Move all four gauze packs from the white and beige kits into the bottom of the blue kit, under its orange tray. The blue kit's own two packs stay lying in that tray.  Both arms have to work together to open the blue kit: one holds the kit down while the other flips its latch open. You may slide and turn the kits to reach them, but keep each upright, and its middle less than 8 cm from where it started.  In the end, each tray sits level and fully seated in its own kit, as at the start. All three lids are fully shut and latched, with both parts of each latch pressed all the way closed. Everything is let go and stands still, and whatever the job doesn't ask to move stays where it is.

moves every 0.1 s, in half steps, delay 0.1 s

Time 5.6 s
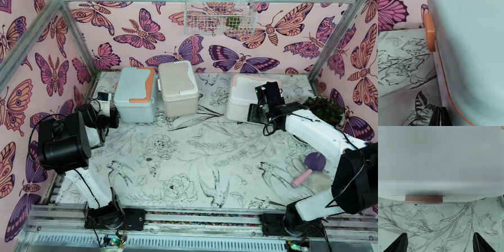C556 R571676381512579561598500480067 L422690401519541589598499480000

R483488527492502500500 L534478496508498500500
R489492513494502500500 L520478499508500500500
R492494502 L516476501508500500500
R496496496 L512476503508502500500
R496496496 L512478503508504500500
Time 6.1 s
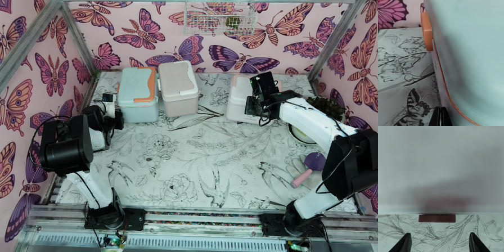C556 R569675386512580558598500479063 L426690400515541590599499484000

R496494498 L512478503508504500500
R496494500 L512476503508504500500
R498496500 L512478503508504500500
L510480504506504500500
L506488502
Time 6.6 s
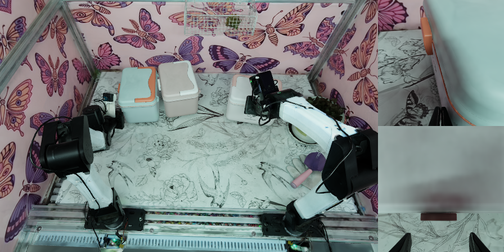C556 R568674386512581558598500479063 L426688400515540591599500483000

L504494502
hold
hold
hold
hold
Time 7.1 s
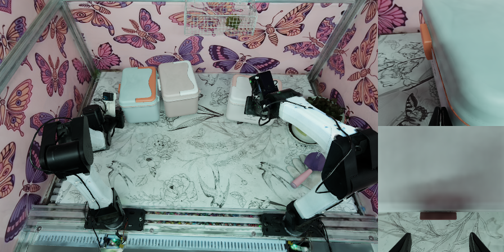C556 R568674385513581557598500479063 L427687400516538591598500482000

hold
L501504484486508499500
L502508468472518499500
L496490464470524505500
L492478466475528511500
L490490466477534521500
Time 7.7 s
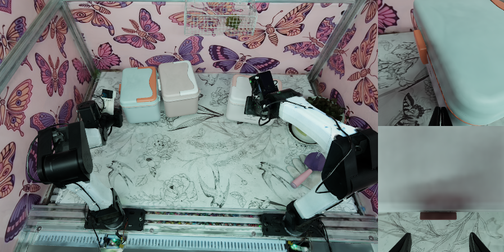C556 R568674385513581557598500479063 L428682398524543587596499474000

L490506464477542529500
L490518468478548537500
L491520470482554541500
R498496504 L495524472482558543500
R498496506504500500500 L495536470480560543500
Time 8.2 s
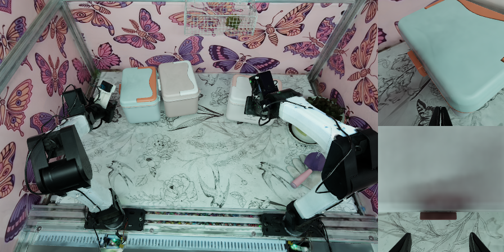C556 R568674386513581557598500479063 L427674398536551578584518449000

R498502510 L497546470478560543500
R501510512 L497546470478560543500
R503518514 L495542474476560541514
R503522516 L493538480476560541508
R505524516 L492534500476558539523
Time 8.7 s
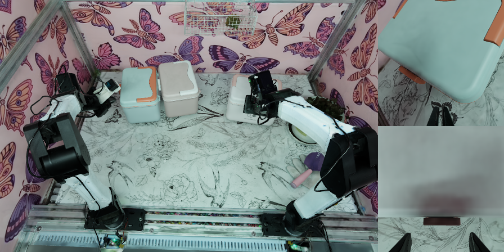C556 R568675388512580558598501479063 L426672400545564563553538424006

R507524514 L491534516476554537517
R507524512 L493538528475546531533
R509526512 L493542530475538527523
R510530509 L489544525475530521534
R510532506496500498500 L487544525477524519523
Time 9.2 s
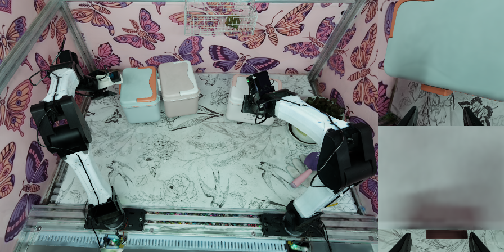C556 R567677391512579559598501479063 L425669412546573550519547414052

R510530502494500496500 L487542515479516515512
R510528500494500498500 L488544507479510511500
R510524500 L491546488478506507500
R510518500 L491548480478502503500
R510518500 L493550472476500501500
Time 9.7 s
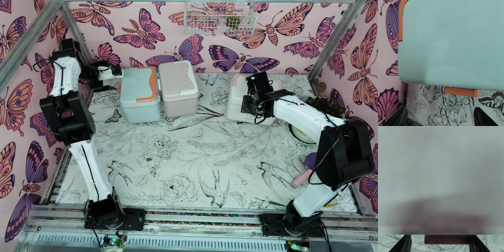C556 R567679391512580559598501478063 L424668421544576547507550413069

R510518500 L491548474478500501500
R510518498 L491548476478498501500
R508518496 L491546478480498501500
R504516494 L491540482482498501500
R498504496 L493528486486500501500
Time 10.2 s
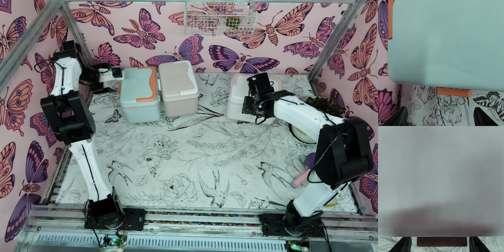C556 R569682391513581557597500478063 L424672419544579543506545411069

R494492498 L498512490492500500500
R494490498 L500500496
R494492498 L500494498
R496492498 L500494500
R498492498 L500494502
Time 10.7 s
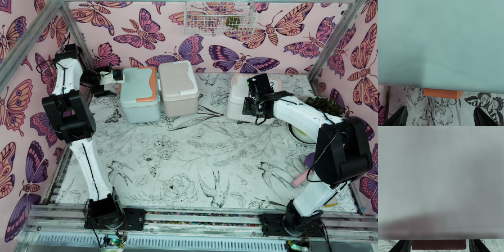C556 R569682391513581557597499478063 L424675417544581538506540409069

R498492498 L500494502
R498492498 L500494502
R498492498 L500494502
R498492498 L500494502
R498494498 L500494502
R498496498 L500494502
L500494502
L500494502
L500494502
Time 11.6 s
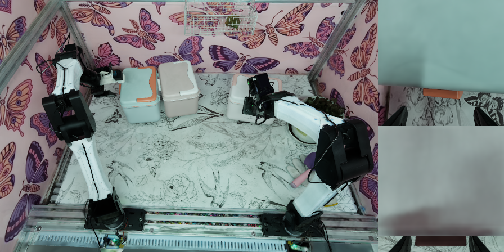C556 R569681391513581557598500478063 L424675417544581538506540409069

L500494500
L500494500
L500496500
R502500500500500498460 L503508514506496502500
R502500500500500498460 L507518528510492502500
R500500500500500500460 L519538519504492500500
R500500502500500500460 L526546509498494498500
R500500502500500500460 L524530503
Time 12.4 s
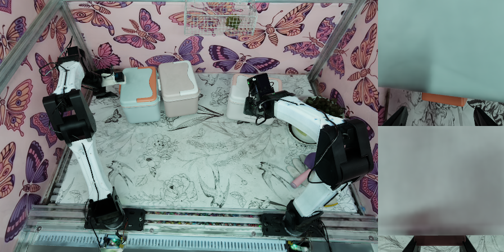C556 R569681391513581557598500478043 L424679419544580540508541409069

R500500502500500500460 L512512503
hold
hold
hold
L500500496
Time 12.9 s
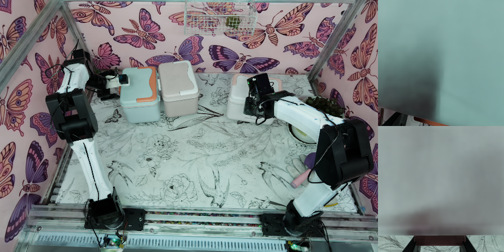C556 R569681391513581557598500478043 L427682420544580540508541409069

L500500496
hold
hold
hold
hold
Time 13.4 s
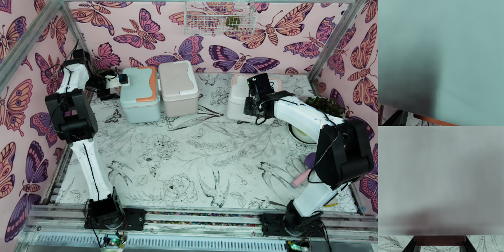C556 R569681391513581557598500478043 L426682420543581541509541409069

hold
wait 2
R516498493500488500490 L502500500500500500460
R529496487502478498490 L502500500500500500460
R549498476500472498490 L502500500500500500460
R560502467500476498490 L502500500500500500460
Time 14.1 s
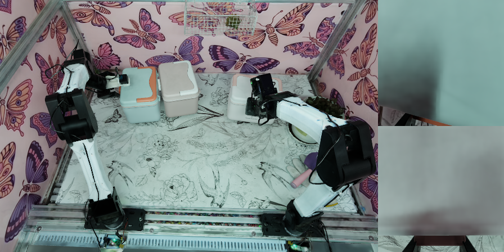C556 R571681390510581557599500483043 L427682420543581541509541409050

R570512455492486498490 L502500500500500500460
R573520444484494499490 L502500500500500500460
R553522447472498499490
R534524450462500502490
R516520457452502502490
